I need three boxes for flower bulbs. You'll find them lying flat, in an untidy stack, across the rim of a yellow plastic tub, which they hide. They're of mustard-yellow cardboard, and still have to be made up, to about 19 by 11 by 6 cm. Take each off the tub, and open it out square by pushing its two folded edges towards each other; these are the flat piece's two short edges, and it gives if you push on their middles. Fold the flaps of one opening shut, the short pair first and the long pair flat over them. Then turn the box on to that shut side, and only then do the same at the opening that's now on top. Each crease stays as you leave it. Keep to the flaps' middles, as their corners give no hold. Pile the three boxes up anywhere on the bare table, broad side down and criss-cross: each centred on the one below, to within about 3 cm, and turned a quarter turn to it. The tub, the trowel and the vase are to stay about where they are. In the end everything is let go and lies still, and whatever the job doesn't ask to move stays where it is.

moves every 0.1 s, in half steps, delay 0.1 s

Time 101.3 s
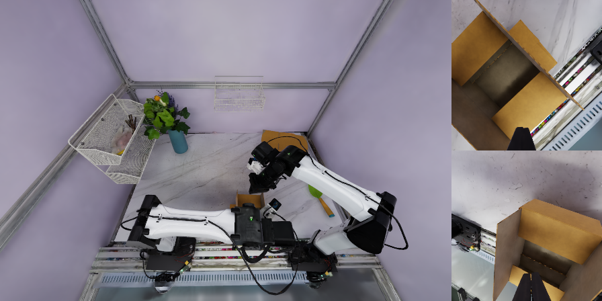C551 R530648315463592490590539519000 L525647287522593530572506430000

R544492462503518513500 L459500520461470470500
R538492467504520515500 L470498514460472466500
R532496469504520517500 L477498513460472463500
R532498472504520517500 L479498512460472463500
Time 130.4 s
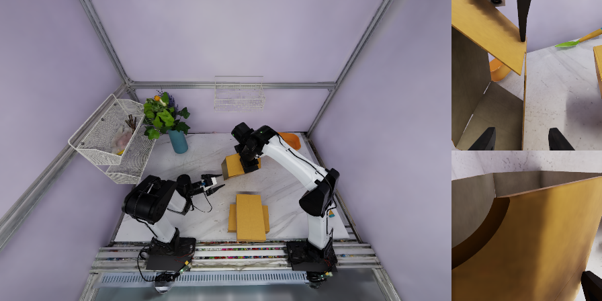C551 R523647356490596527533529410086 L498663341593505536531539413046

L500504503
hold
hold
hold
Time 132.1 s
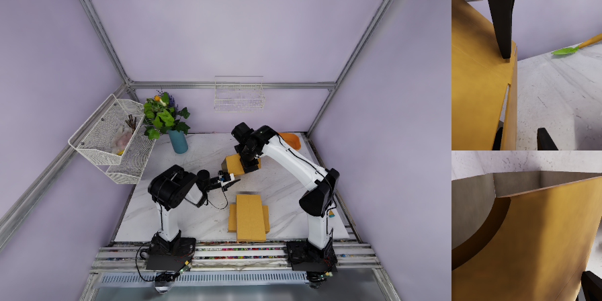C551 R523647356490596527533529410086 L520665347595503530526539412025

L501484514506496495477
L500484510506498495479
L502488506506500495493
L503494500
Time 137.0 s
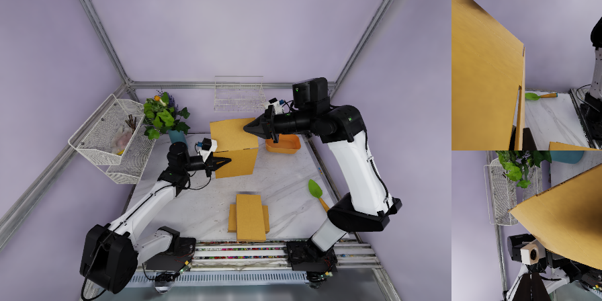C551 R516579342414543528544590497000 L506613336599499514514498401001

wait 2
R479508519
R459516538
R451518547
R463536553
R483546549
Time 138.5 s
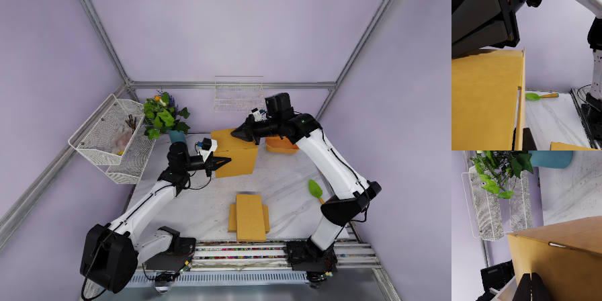C551 R507600357415546525546588494000 L506614337599499514514498401001

R580466462508496517500
R583460467510490528500
R581466473510482538500
R548498477507476543500
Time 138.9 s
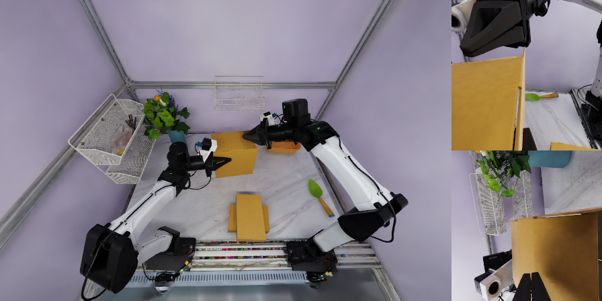C551 R520600354412540525539592493000 L506613337599499514514499401001

R514516476506474549500
R480520472507472551500
R467510475510472554500
R455484482516478549500
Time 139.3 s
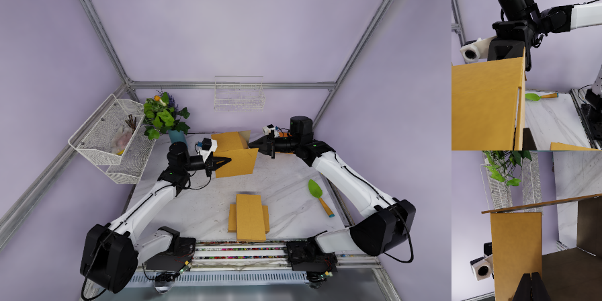C551 R524613352404523516521597490000 L506613337599499514514499401001

R444472481518480542500
R474480493517486530500
R515502506513490520500 L500506500
R545514515510496512500 L499508498
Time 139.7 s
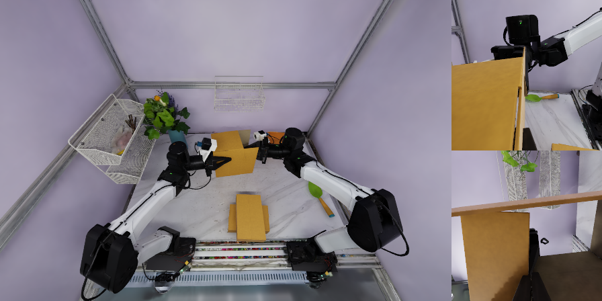C551 R518617350400506508505600494000 L506612337599498514514500401001

R562528522508498507500 L500508500
R562540522504498505500 L500506500
R558546518 L499506498
R542560515 L499504498
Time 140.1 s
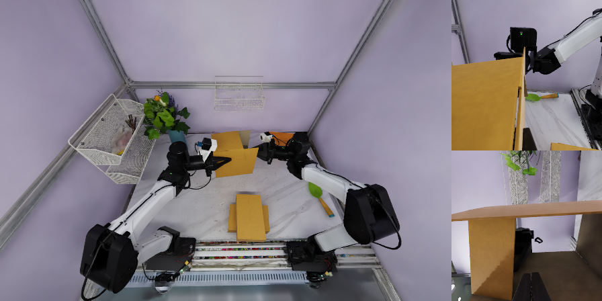C551 R528622354400502509501600497000 L506613337599499514514499401001

R530568512
R517566509
R513570510
R512570511
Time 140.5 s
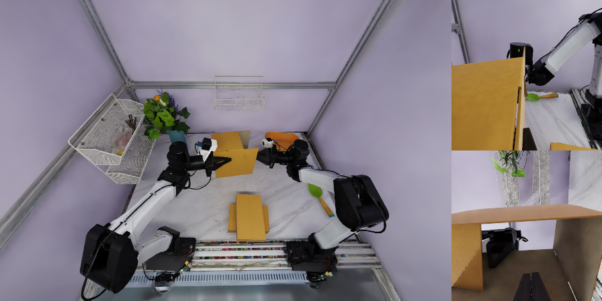C551 R532636356400501507501600496000 L506613337599499514514499401001

R510570512
R510576512
R510576512
R510574512
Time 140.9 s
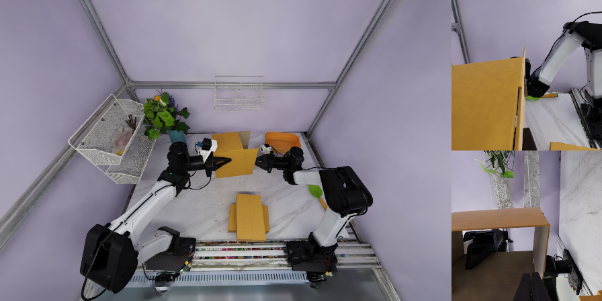C551 R533650357400501506501600496000 L506614337599499514514498401001

R479544506
R449512500
R442492498506502501500
R450462499506502501500
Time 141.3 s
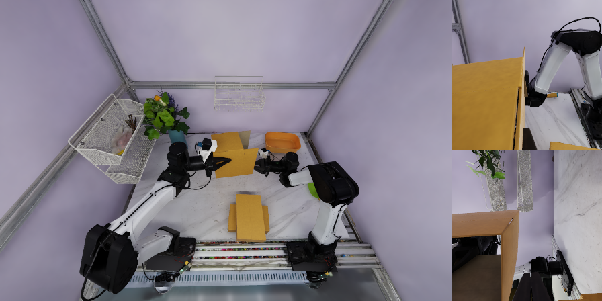C551 R530656357400501505501600496000 L506613336599499514514499401001

R475432510503508500500
R478406515504508502500
R473392514507508502500
R463414512503506500500
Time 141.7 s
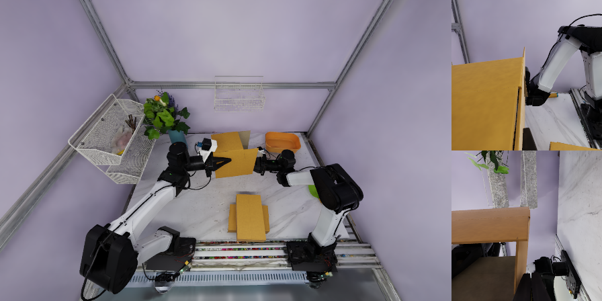C551 R524648355400501504501600498000 L506613336599499514514499401001

R455438505497506500500
R461464506494506499500
R467476506496508498500
R509470508499508498500
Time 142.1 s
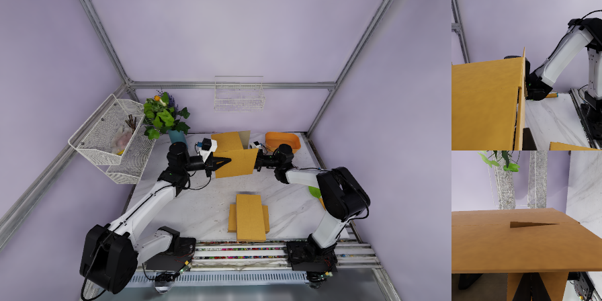C551 R517641355400501504501600498000 L506613336599499514514499401001

R546458509500506500500
R570448508504506502500
R586450498
R584458484
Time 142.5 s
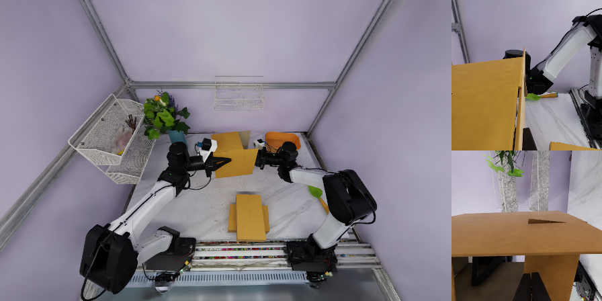C551 R526636357400501509501600500000 L506613336599499514514499401001

R570466475
R545464451496496501500
R525466429496494501500
R514464415
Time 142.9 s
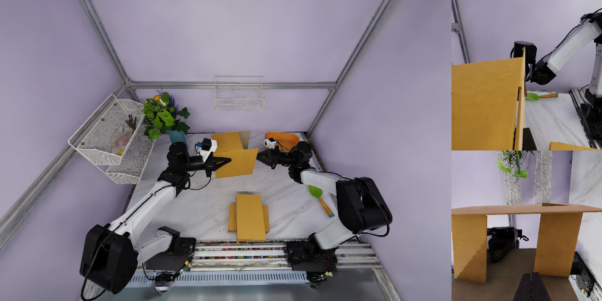C551 R535632351400500508500600499000 L506613336599499514514499401001

R511460414
R512464416
R512472422492500499500
R479484448490502497500
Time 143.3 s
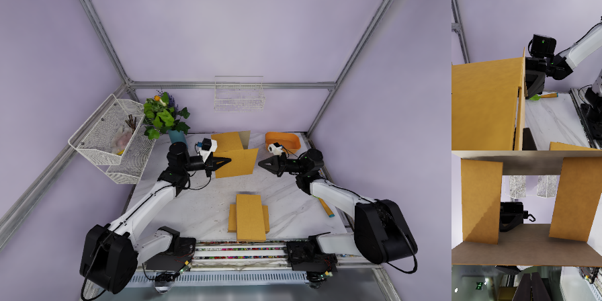C551 R536626338400500506500600503000 L506613336599499514514499401001

R445496473489502499500
R435508493489504499500
R453508537490508497500
R472502577496512498500
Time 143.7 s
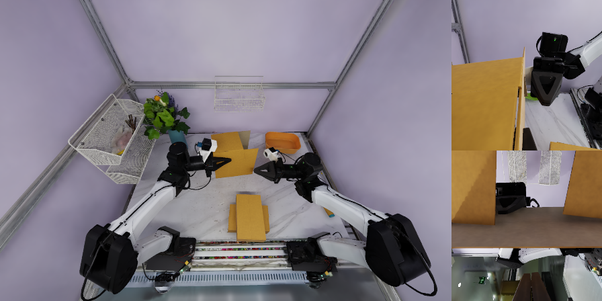C551 R529625330400500502500600500000 L506613336599499514514499401001

R468494595499512498500
R463490591500508500500
R458486572503508500500
R451486560503506500500
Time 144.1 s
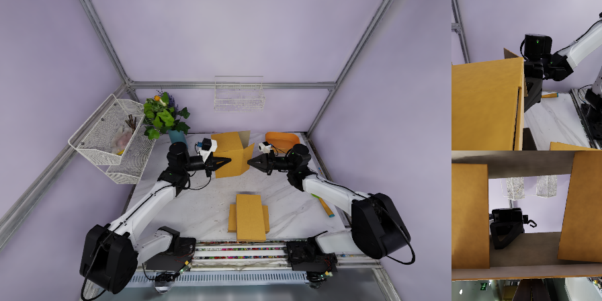C551 R523626344400501504501600497000 L506613337599499514514499401001

R450488540503506500500
R452488533501506502500
R496490534501508502500
R538490541500508500500
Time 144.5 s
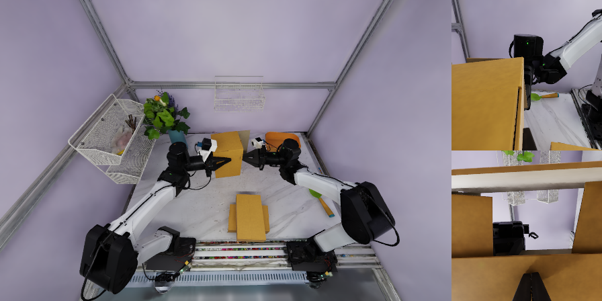C551 R517626348400501504501600498000 L506613337599499515515499401001

R561490541500508500500
R575488545
R575488540
R565486533
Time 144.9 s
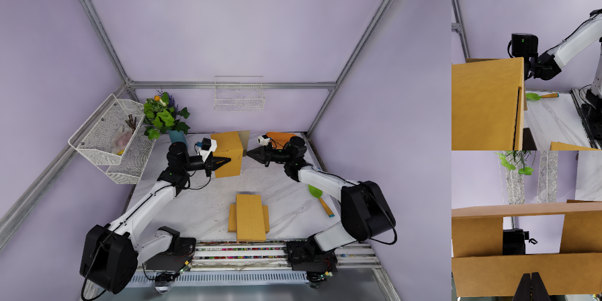C551 R526626354400501509501600498000 L506613337599499514514499401001

R537486550
R511486565501494502500
R496486575
R495490581
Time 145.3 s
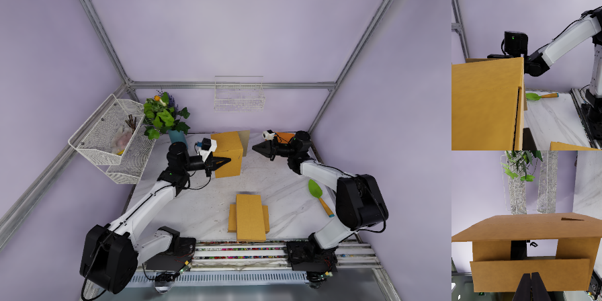C551 R532625362400501507501600499000 L506613337599499514514499401001

R499488585
R499488582
R474494551494502499500
R447500517492502499500
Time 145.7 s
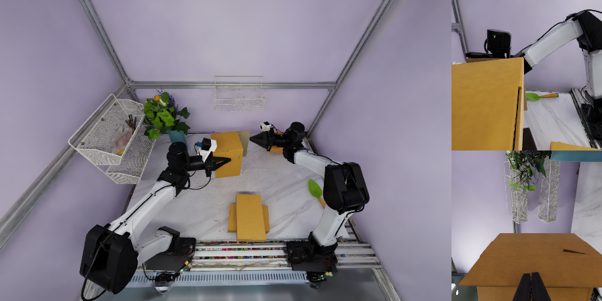C551 R530624374400500506500600502000 L506613337599499514514499401001

R442500501492502499500
R453498473
R479498455497506500500
R490496439498508501500
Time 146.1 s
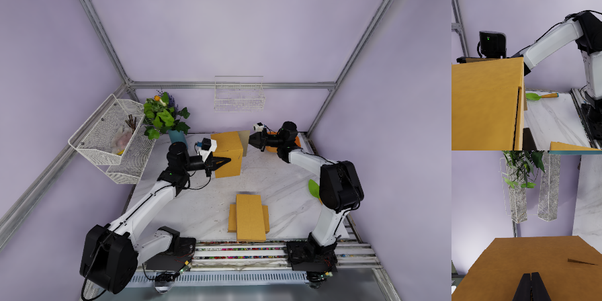C551 R522627371400501504501600496000 L506613337599499514514499401001

R487482426504506502500
R483470427510504503500
R485470430510504503500
R480474447510506503500
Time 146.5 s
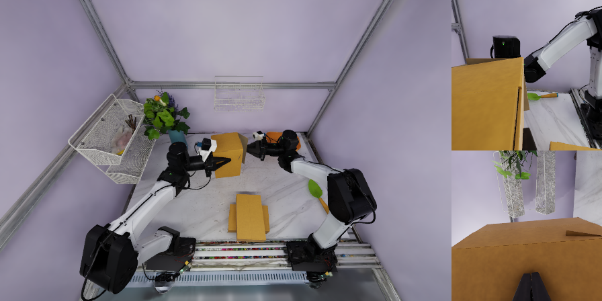C551 R521628360400502504502600494000 L506613337599499514514499401001

R472478458507506502500
R470480475507506502500
R476484486507506502500
R508484501506506501500
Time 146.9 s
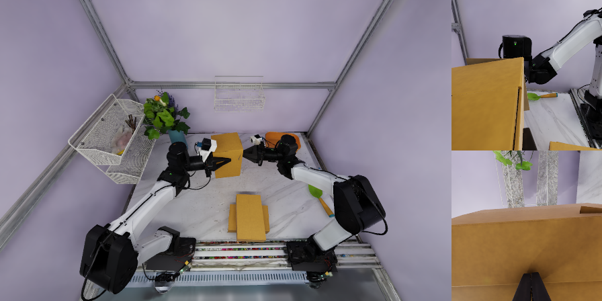C551 R516627354400502505502600496000 L506613337599499514514499401001

R528484506504504502500
R538482506
R542482505
R537480501
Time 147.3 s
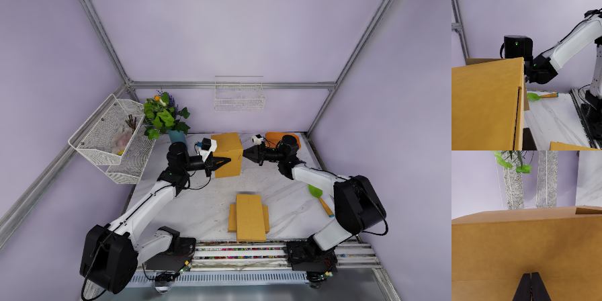C551 R519627355400502506502600496000 L506613337599499514514499401001

R530480496
R525480496
R525480496
R524480498
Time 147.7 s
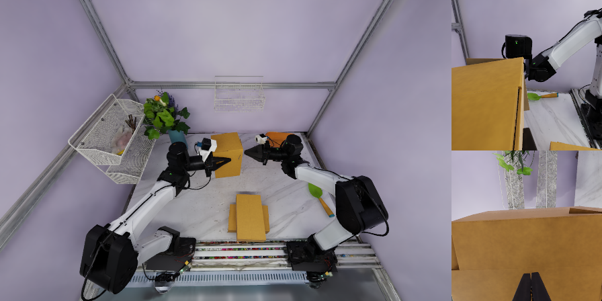C551 R523627356400501506501600497000 L506613337599499514514499401001

R526480497
R519482495
R513482494
R508482494
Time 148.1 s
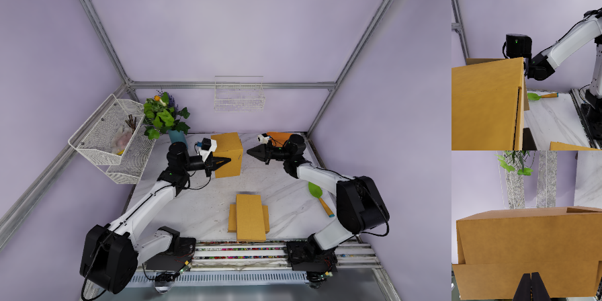C551 R526627356400501506501600497000 L506613337599499514514499401001

R506482495
R507482497
R507482497
R506484498
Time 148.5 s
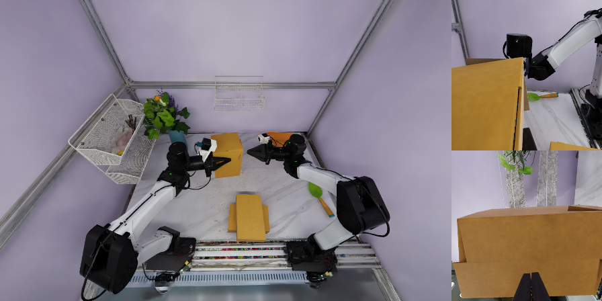C551 R526625356400501506501600498000 L506613337599499514514499401001

R504490499
hold
hold
hold
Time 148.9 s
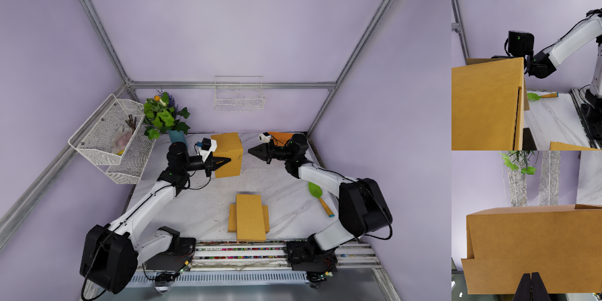C551 R527624355400500506500600498000 L506613337599499514514499401001

hold
R492530506
R484558512
R480582516
R473602521
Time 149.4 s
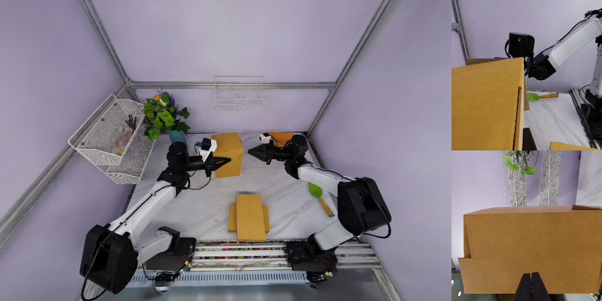C551 R526627356400500506500600499000 L506613337599499514514499401001

R471602521
R467592519
R468588518506502501500
R469588519506504501500
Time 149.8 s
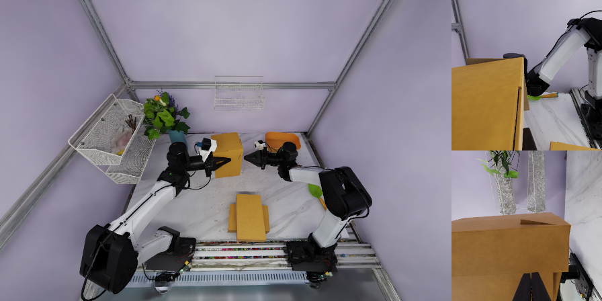C551 R523642359400501506501600495000 L506613337599499514514499401001

R471588518506504501500
R448562508506502501500
R425532499508502501500
R431506497510502503500
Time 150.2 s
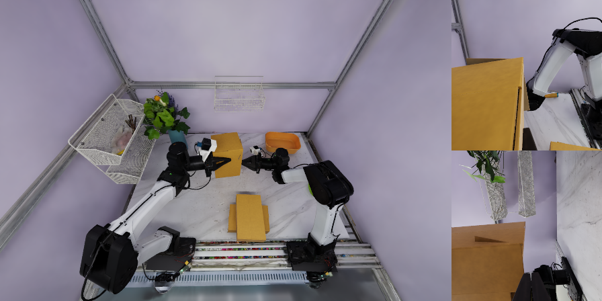C551 R517655359400502506502600493000 L506613337599499514514499401001

R454484503511504501500
R481478515506506501500
R493472516504506499500
R493458513506504501500
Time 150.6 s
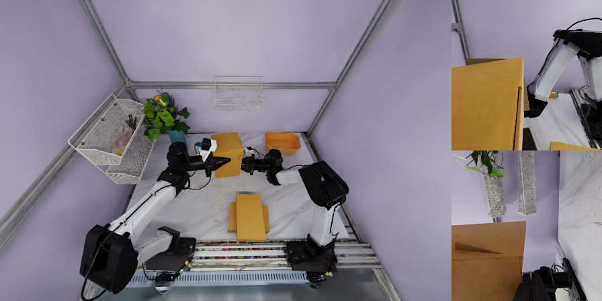C551 R512653358400502504501600495000 L506613337599499514514499401001

R493458511507504502500
R493462508508502501500
R498494507508502501500
R502520509508502501500
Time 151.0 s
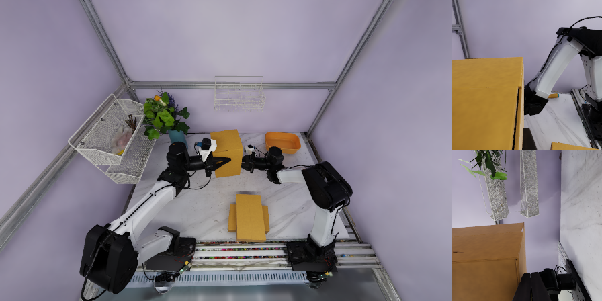C551 R512650359400502506502600494000 L506613337599499514514499401001

R524524511508502501500
R542528515508502501500
R552532514
R533530507
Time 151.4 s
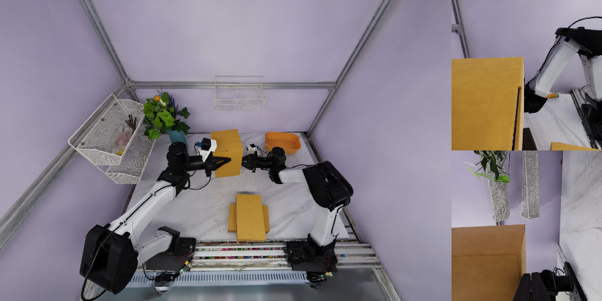C551 R518651361400500509500600498000 L506613337599499514514499401001

R523528500
R517528496
R523530500
R522530503
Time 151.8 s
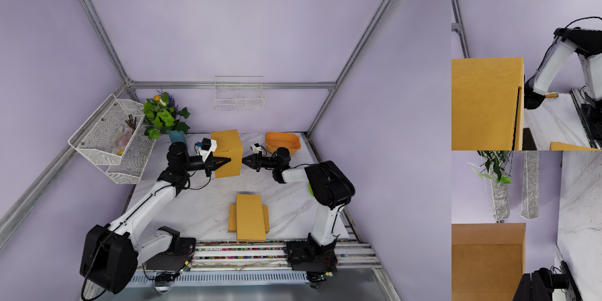C551 R521651361400500508500600501000 L506613337599499514514499401001

R518530503494498499500
R514530502494496499500
R514530502493496498500
R516530500493498498500
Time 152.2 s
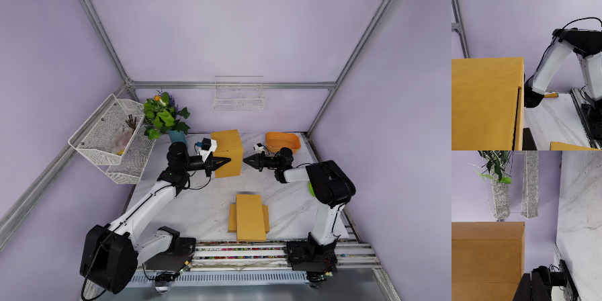C551 R524652362400500508500600501000 L506613337599499514514499401001

R510526500
R504526499
R500524500
R498524501
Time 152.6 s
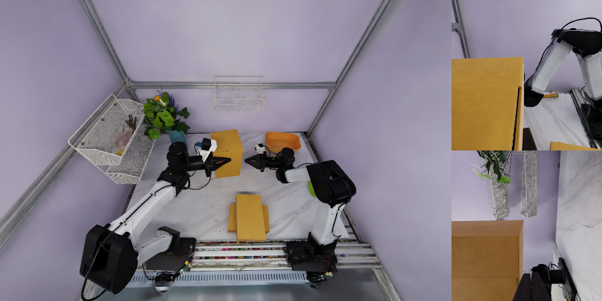C551 R526652362400500507500600500000 L506613337599499514514499401001

R498524501
R498524501
R498520501
R500514500
R500506500
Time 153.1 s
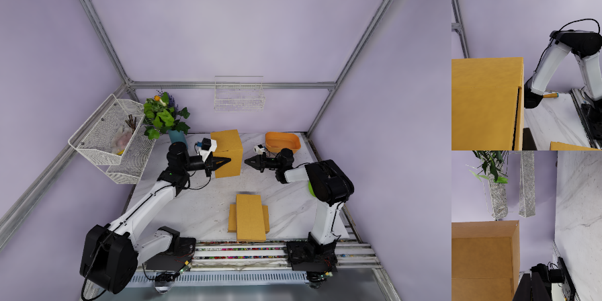C551 R526655362400501507501600498000 L506613337599499514514499401001

hold
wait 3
R527488499
R554474498
R574460497
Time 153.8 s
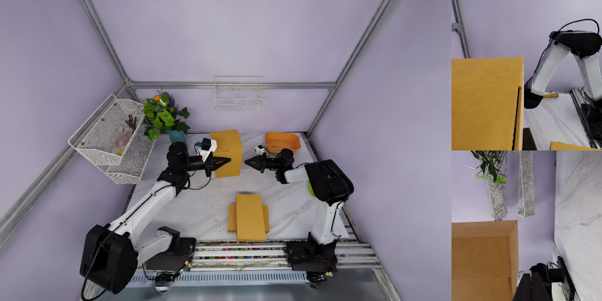C551 R528656362400501507501600497000 L506613337599499514514499401001

R569450478507500489500 L512512483500502516499
R553444455511500478500 L525524464497502531499
R541452436512500470500 L533530448499504544499
R540476432507502464500 L532534438500504551499
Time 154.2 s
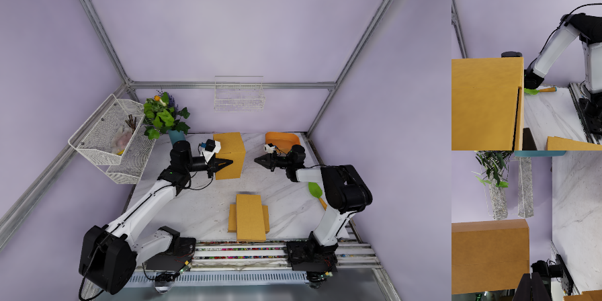C551 R539649361401506511506600499000 L509615334599507512513498401001

R545504431498504458500 L527548440498502555499
R552504428495506455500 L525560442495500561499
R557492418500508452500 L521564443495500561499
R560482411503506449500 L519564447496500562499
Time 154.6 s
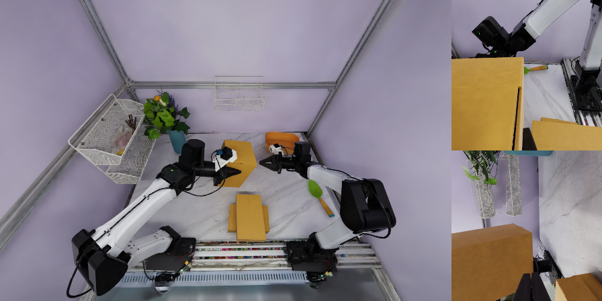C551 R545647354404522514522597500000 L517619322594534507507502400001

R559482407503504449500 L517564451496498562499
R554488411500504452500 L518562452496498562499
R549494414497502454500 L515556452497498561499
R550492419498504456500 L514552453499498560499
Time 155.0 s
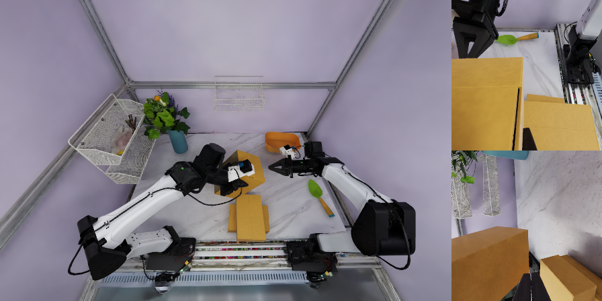C551 R554644344412543519544590500000 L523626313580559503502501400001

R551482423499504457500 L512550454499496560499
R551478423502504458500 L512548454499496560499
R550476424502504458500 L511546453497494561499
R550478424500504459500 L508546453497494561499
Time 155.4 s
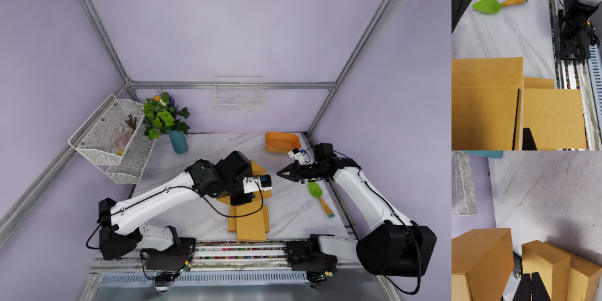C551 R561642336422558523559581500000 L528632305564577501498502400001

R551480423500504459500 L505544452496494559499
R552480425500504459500 L503544452496494559499
R551480423500504459500 L501544450497496561499
R551478423500504459500 L502542448497496561499
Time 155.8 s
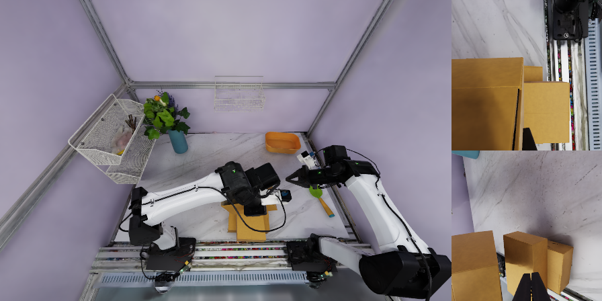C551 R568640328435571527574568498000 L535637297541591499495501400001

R553480422499504457500 L499542447499496562499
R553480422499506457500 L495542445497496564499
R537486437498502468500 L478550463498496555499
R522492454497500480500 L462558482497494548499
